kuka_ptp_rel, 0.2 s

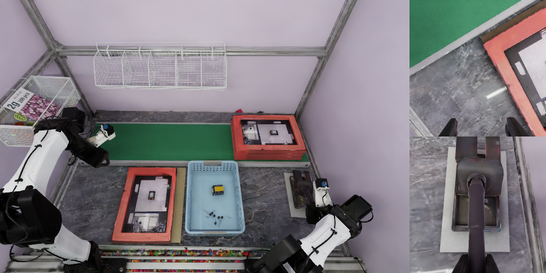R joints -58 58 34 -38 -28 -50, 189 -465 99, 60 -12 -79, -7 -99 10, 13. L joints 7 92 87 -73 8 36, 330 322 185, 20 -13 -97, -50 -86 1, 47. Camera -108 -61 873, 63 0 -78, 0 -100 1

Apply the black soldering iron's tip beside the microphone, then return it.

R: PTP_REL {A1 -1.21, A2 -0.72, A3 0.42, A4 -2.82, A5 -0.86, A6 -1.96}
R: GRIP(0.0)
L: GRIP(48.2)
